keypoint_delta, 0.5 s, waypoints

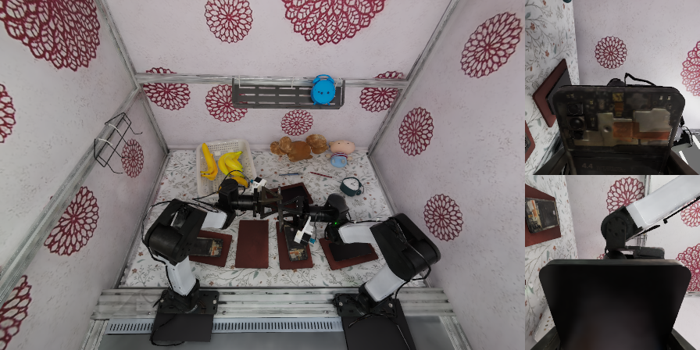R 84 682 390, -100 1 4, -1 -100 3, 73. L 68 682 427, 100 2 -2, 2 -100 3, 73. Camera 876, 2 77 64, 100 -2 0

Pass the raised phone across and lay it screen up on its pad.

R500501500500459501500541499 L497498499501481501501518500
